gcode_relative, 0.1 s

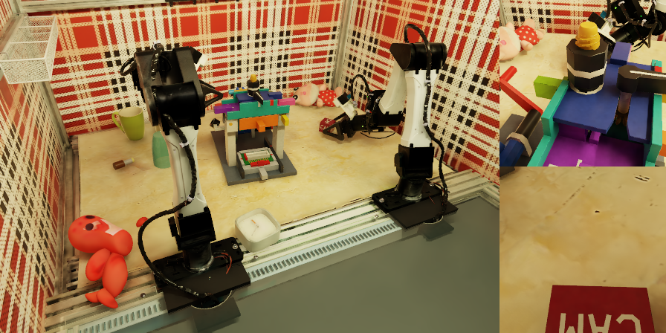R 398 -314 33, 75 54 -39, 58 -81 0, 78. L 344 140 263, 12 -97 -22, -99 -12 -1, 50. Camera -517 394 640, 75 -32 -58, -39 -92 0

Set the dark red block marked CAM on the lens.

T1 G91 G1 X2.7 Y1.4 Z-1.2 A-0.1 B0.0 C0.1 S77.9
T2 G91 G1 X0.0 Y0.0 Z0.0 A0.0 B0.0 C0.0 S49.9
